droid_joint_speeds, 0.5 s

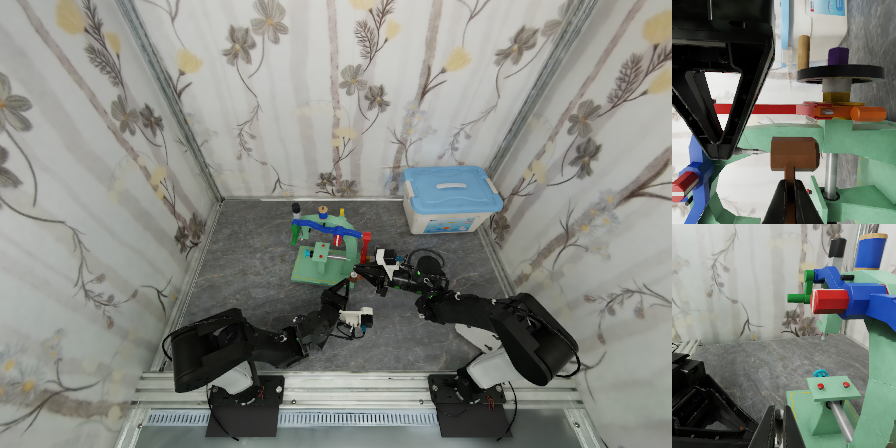R joints 32 86 29 58 -44 0, 262 -6 219, 25 97 3, 97 -25 3, 6. L joints -65 85 17 65 -37 87, 240 30 171, 88 -47 -3, -3 0 -100, 6. Camera -126 60 897, 63 0 -78, 0 -100 0

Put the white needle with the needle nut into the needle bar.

[0.00, 0.12, -0.05, 0.18, 0.00, 0.00, 1.00, 0.00, 0.00, 0.00, 0.00, 0.00, 0.00, 1.00]
